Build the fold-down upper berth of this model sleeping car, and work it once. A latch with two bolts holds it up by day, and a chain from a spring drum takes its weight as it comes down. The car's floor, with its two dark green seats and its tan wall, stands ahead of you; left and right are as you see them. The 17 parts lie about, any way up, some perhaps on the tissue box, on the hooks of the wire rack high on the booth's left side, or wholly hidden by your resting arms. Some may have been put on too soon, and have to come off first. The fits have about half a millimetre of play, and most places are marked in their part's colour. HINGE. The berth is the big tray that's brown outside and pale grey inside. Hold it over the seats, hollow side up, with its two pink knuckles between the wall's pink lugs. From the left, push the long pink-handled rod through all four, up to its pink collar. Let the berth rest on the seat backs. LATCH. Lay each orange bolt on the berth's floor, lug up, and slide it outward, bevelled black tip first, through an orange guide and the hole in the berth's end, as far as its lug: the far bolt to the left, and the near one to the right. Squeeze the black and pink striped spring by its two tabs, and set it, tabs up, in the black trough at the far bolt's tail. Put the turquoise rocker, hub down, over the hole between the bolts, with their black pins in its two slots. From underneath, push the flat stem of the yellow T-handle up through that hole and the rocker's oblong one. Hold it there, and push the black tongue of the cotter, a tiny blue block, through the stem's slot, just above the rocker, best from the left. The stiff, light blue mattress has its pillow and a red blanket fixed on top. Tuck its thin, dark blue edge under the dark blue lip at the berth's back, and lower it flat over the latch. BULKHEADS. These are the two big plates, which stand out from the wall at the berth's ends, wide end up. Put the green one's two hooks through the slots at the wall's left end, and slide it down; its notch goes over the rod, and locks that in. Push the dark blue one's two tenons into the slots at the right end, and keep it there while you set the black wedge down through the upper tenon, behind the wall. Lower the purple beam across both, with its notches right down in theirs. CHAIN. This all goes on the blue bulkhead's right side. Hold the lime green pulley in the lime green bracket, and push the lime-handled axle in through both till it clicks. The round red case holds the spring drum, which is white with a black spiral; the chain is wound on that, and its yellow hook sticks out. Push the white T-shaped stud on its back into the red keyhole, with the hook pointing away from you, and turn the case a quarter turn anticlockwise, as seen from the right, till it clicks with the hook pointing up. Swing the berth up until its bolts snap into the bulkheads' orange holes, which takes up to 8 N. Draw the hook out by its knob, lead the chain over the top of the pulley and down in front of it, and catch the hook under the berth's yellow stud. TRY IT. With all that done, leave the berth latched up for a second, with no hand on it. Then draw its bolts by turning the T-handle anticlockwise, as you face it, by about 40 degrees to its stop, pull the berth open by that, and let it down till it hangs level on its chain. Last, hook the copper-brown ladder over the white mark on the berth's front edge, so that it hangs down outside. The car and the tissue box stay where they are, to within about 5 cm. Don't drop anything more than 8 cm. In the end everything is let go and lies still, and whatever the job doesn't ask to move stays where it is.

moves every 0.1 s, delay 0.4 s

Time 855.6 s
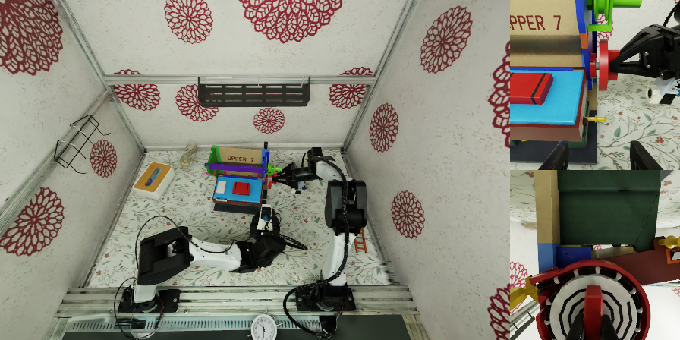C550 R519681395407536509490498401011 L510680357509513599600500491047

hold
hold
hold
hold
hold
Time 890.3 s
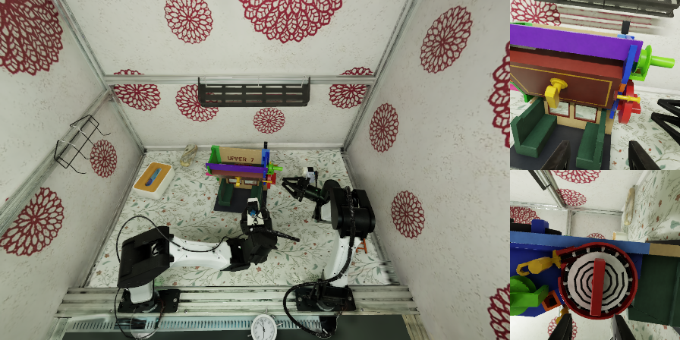C550 R529680390410498544501600507030 L501666357497505600599489503045

L497526497497498513500
L498525497498498513500
L498522497498499512500
L497514498499499509500
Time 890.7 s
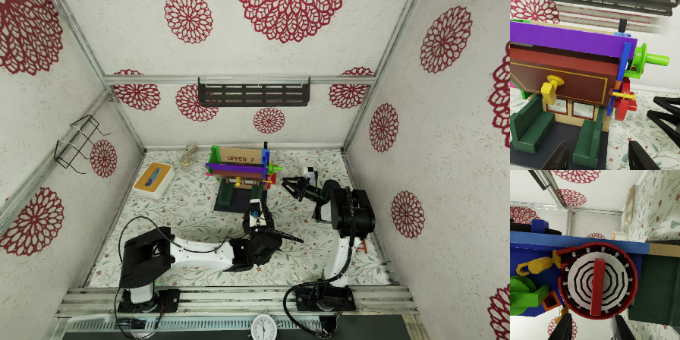C550 R529680390410498544501600507030 L502666356497506600599488504045

L497507498499500506500
L497503499499500503500
L498503499
L498502500
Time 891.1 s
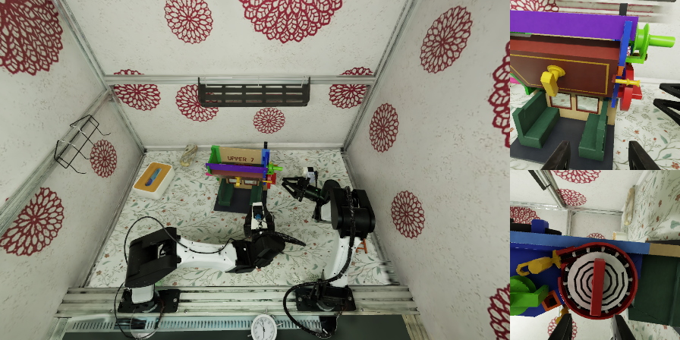C550 R529680390410498544501600507030 L502671356495507600600496505045

hold
hold
hold
L500498500
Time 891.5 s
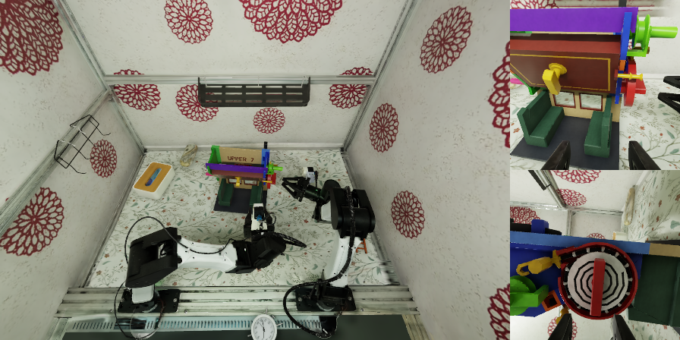C550 R529680390410498544501600507030 L502673355495508600600500505045

L500498500
R500496502493499502500 L501498500
R501492503485498503500 L501497500
R501489505478498504500 L501497500
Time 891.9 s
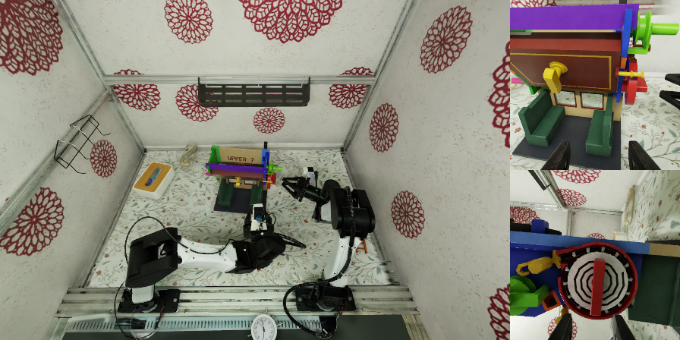C550 R529680390410498544501600507030 L501673355495508600600501505045

R501485504475497504500 L501497500
R502486504473497505500 L501498500
R502491503470496505500 L501497500
R502495502468496506500 L501497500
